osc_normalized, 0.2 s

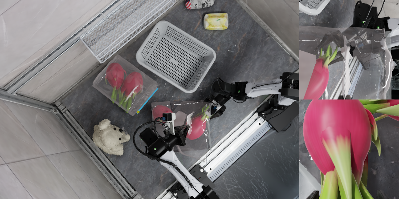R 201 9 40, -7 81 -58, 100 7 -2, 65. L 225 156 225, -6 -90 -44, -46 -36 81, 2. Camera 305 304 1351, 11 -9 -99, -65 -76 0

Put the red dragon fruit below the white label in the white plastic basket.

[-0.003, 0.000, 0.001, 0.000, -0.003, -0.004, -0.41, 0.000, 0.000, 0.000, 0.000, 0.000, 0.000, 1.00]
